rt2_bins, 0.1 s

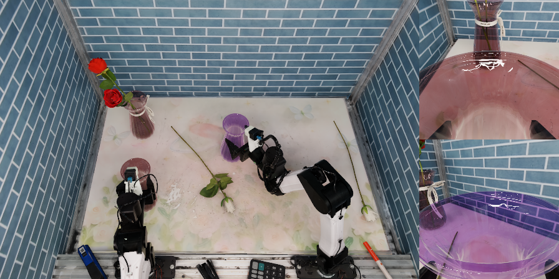R 441 -18 164, 79 61 4, 61 -79 0, 93. L 253 333 175, 96 10 -28, 10 -100 -1, 68. Camera -224 94 1158, 54 0 -84, 0 -100 0

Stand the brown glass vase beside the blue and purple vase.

0 123 124 127 128 129 128 0 128 128 136 129 125 128 114
